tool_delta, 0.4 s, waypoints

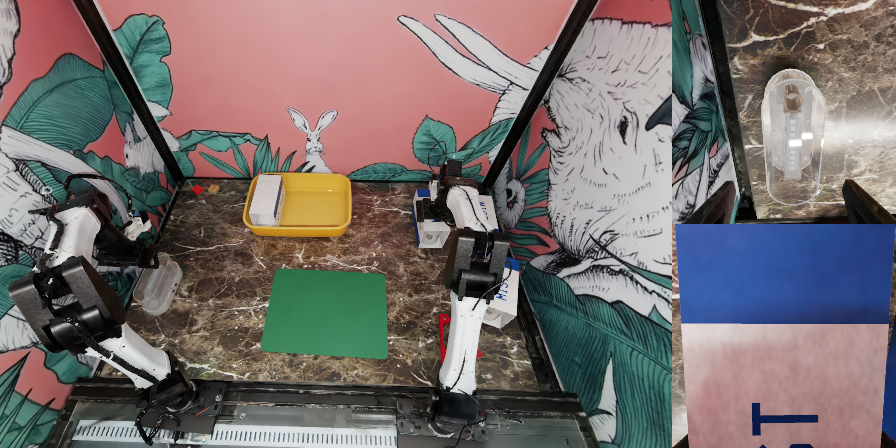R 306 806 638, 1 93 36, 100 0 -3, 79. L -516 733 424, 1 100 10, 100 0 -6, 79. Camera 878, 0 80 60, 100 0 0

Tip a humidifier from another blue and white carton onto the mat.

R514490463500500500495 L500501499500501500501
